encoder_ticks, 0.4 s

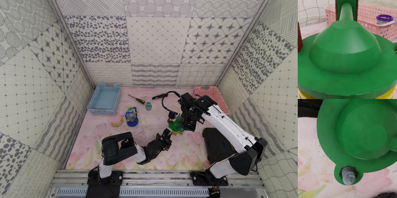R joints 33 88 90 -88 1 -37, 229 -161 211, 5 3 -100, 93 -35 4, 22. L joints -69 111 34 71 -27 -1, 236 -86 121, 75 -66 -10, -66 -75 0, 4. Camera -112 59 886, 63 0 -77, 1 -100 1
2421,3049,3076,1045,2056,1626,22,1261,3308,2440,2853,1737,2037,4

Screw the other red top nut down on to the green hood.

2440,3097,3122,1033,2059,1601,17,1261,3308,2440,2853,1737,2037,0
